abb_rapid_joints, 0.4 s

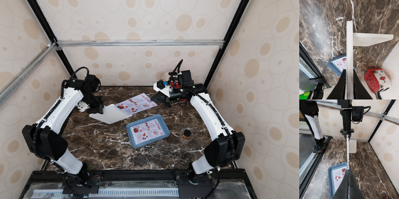R joints 15 86 89 -53 -61 -56, 297 -78 349, 8 93 -36, 99 -2 14, 0. L joints -13 94 96 -83 6 -103, 306 219 230, 14 -14 -98, 99 2 14, 14. Camera -147 -51 861, 65 -1 -76, -1 -100 1
T_ROB_R: MoveAbsJ [14.7,86.5,89.2,-52.9,-61.3,-55.8], vmax, fine, tool0;
T_ROB_R: g_MoveTo 0.2;
T_ROB_L: MoveAbsJ [-12.7,93.6,96.2,-83.0,6.2,-103.5], vmax, fine, tool0;
T_ROB_L: g_MoveTo 13.8;

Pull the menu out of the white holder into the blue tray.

T_ROB_R: MoveAbsJ [7.5,81.6,90.9,-79.0,-64.3,-59.3], vmax, fine, tool0;
T_ROB_R: g_MoveTo 0.0;
T_ROB_L: MoveAbsJ [-12.9,93.6,95.6,-83.6,6.7,-102.8], vmax, fine, tool0;
T_ROB_L: g_MoveTo 0.0;
